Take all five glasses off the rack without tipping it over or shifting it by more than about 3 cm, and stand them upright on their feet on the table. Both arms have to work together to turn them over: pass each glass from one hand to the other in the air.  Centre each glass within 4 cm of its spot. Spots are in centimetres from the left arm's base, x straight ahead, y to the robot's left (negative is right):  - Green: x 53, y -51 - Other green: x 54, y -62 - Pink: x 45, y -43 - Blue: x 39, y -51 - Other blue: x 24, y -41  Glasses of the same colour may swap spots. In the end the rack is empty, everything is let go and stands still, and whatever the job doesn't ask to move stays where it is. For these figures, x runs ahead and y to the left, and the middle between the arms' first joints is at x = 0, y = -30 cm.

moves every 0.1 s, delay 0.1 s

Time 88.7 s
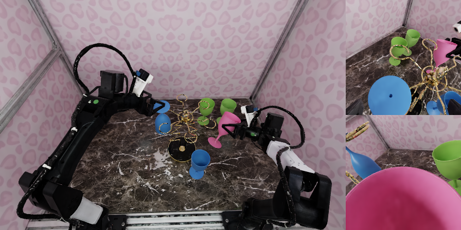C551 R562662371421523557561543567078 L485622371575544549561482423093

R481535519518491478490 L493525504505510521500
R477531520518491478490 L494521501502507515500
R474526523518491479490 L495518499499504510500
R472518525515493483490 L496515499498502507500
R472513526512496487490 L496512499497501505500
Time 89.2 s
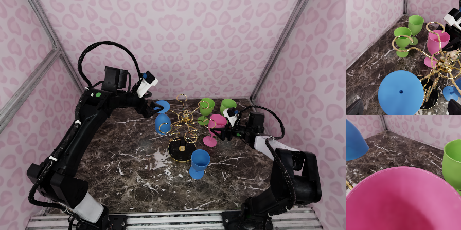C551 R552675378420532551558515580078 L484626372572553546554499416093

R473510525508499492490 L497511500496500504500
R473509524506500495490 L497510500496500503500
R483506518503501497490 L498509500497500503500
R485504517502502498490 L498507500497500502500
R486502516 L499504500
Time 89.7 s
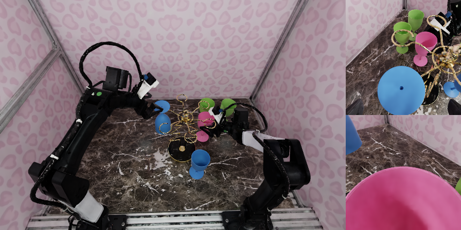C551 R541679386421535550554502584078 L483628372570556544554499416093

R484503516
R486505511
R489506508
R492507507
R492507508
